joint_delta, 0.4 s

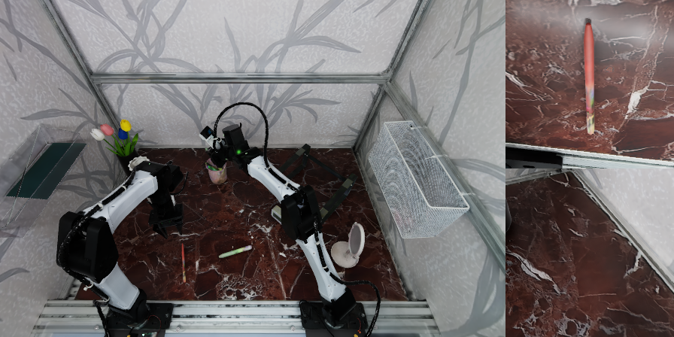R joints 34 138 129 -20 -19 -18, 525 117 210, 50 73 -45, 85 -52 11, 10. L joints -15 97 80 -88 10 -28, 221 213 135, -34 -8 -94, 25 -97 0, 43. Camera -119 -54 885, 64 0 -77, 0 -100 0

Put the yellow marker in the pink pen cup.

R494529565543509509490 L500500500500500500501
